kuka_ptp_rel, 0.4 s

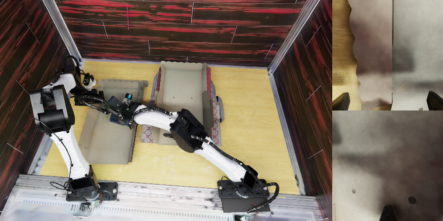R joints 59 152 130 -34 10 68, 344 234 18, 43 39 -81, -8 -88 -47, 0. L joints 12 120 87 -48 14 14, 425 360 40, 20 -20 -96, -6 -98 19, 89. Camera -173 2 889, 54 0 -84, -2 -100 -1

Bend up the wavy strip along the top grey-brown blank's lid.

R: PTP_REL {A1 0.01, A2 -0.20, A3 -0.39, A4 0.19, A5 0.00, A6 0.01}
L: PTP_REL {A1 -0.15, A2 0.30, A3 -0.55, A4 0.85, A5 -0.03, A6 -0.14}
